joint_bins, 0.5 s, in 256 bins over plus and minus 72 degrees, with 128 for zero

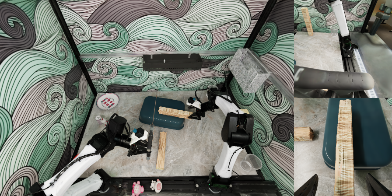R joints -7 114 93 -63 -45 -83, 406 -230 138, 15 69 -70, 98 -21 1, 81. L joints -35 53 48 -33 58 26, 108 48 266, -17 -93 -32, -98 13 14, 27. Camera -141 35 897, 67 3 -74, 1 -100 -3

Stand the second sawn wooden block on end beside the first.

130 128 121 139 128 133 220 128 128 128 128 128 128 0
